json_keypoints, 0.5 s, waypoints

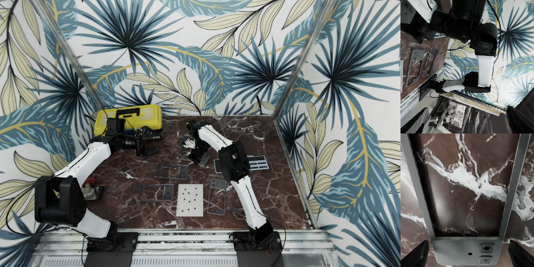R 410 -69 21, -1 -1 -100, 86 -51 0, 93. L 329 114 259, 5 -99 -16, 32 -14 94, 93. Camera -110 -61 878, 62 -1 -78, -1 -100 0
{"right": {"points": [411.3, -67.9, 140.7, 361.8, -40.0, 20.9, 458.7, -97.3, 20.5]}, "left": {"points": [323.0, 231.9, 278.2, 346.9, 105.9, 311.6, 310.7, 121.3, 206.1]}}

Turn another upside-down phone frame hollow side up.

{"right": {"points": [409.6, -66.2, 133.4, 359.9, -38.5, 13.6, 457.5, -95.5, 13.2]}, "left": {"points": [323.0, 231.9, 277.8, 346.9, 105.9, 311.4, 310.6, 121.4, 205.6]}}
